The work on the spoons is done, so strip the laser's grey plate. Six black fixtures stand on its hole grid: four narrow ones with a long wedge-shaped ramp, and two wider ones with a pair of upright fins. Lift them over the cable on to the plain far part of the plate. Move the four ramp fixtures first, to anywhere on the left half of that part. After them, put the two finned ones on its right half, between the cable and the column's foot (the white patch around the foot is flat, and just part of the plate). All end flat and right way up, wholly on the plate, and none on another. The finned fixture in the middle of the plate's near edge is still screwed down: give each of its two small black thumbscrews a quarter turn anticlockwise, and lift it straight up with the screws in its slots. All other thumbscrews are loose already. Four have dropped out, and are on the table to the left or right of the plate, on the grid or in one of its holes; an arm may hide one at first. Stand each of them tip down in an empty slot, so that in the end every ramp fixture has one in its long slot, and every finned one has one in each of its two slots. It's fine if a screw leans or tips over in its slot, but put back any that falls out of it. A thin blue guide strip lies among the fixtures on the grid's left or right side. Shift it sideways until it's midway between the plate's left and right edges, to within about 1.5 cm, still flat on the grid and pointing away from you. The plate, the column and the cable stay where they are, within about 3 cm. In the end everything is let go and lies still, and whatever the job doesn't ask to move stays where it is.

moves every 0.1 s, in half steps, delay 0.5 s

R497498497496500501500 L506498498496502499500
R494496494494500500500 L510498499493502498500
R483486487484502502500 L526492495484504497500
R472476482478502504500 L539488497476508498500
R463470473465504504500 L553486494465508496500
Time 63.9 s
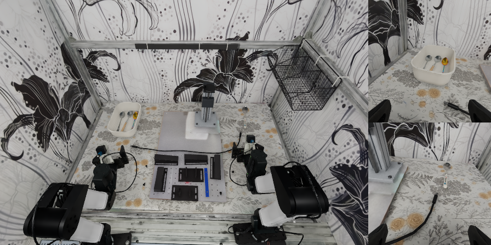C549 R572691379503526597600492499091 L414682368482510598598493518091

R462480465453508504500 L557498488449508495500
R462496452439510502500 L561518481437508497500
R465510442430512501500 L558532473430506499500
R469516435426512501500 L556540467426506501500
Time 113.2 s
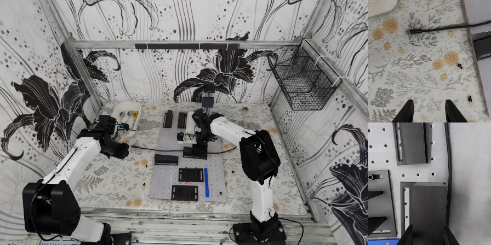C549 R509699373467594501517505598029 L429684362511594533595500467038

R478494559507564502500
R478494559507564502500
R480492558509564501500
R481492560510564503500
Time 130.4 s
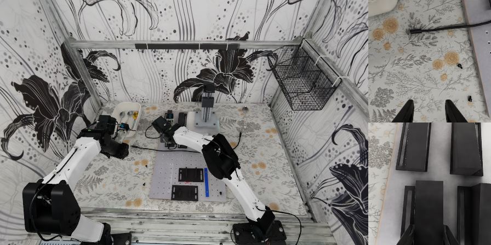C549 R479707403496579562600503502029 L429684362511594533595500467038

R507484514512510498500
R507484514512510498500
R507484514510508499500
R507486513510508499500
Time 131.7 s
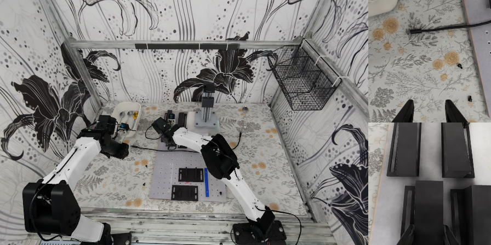C549 R481707405501576565600502496029 L429684362511594533595500467038

R501506497
R501510497499498498500
R501514497
R503518497497498497500
R502524495
R504526494496498495500
R504524494496498495500
R504522494496498495500
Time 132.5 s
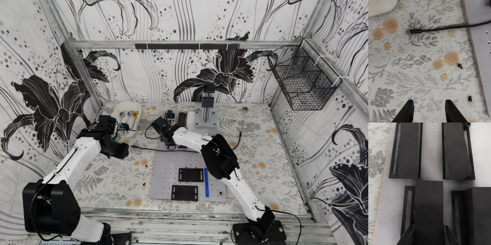C549 R480707405501576566600502496029 L429684362511594533595500467038

R502518495
R503514497
R503508497
R503504497
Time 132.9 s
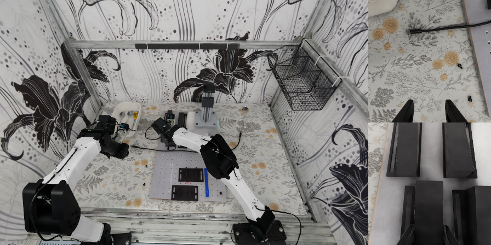C549 R481709405502576565600501496029 L429684362511594533595500467038

R503504497
R503504497
R503504497
R503504497
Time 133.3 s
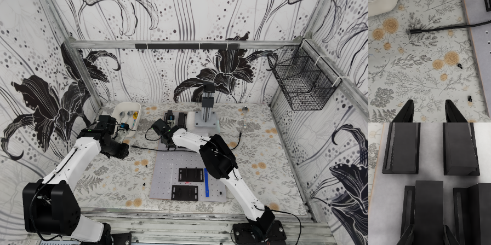C549 R481711405502577564600500496029 L429684362511594533595500467038

R503504497
R503504497
R503504497
R503504497
R503504497
R503504497
R503504497498500501514
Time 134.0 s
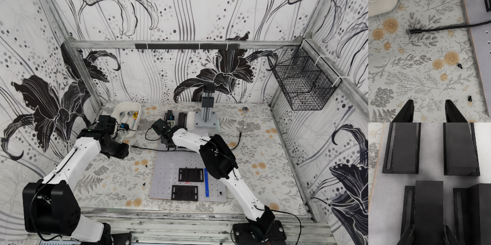C549 R481711405502577564600500497029 L429684362511594533595500467038

R503504497498502501509
R501500497498502501505
hold
hold
hold
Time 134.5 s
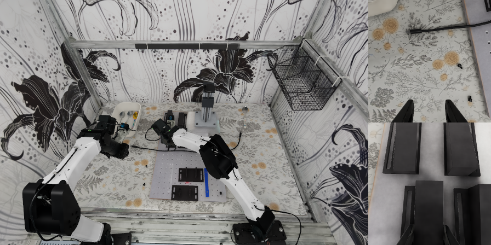C549 R481711405502577564600500497033 L429684362511594533595500467038

hold
R499492498
R497486499
R498468501
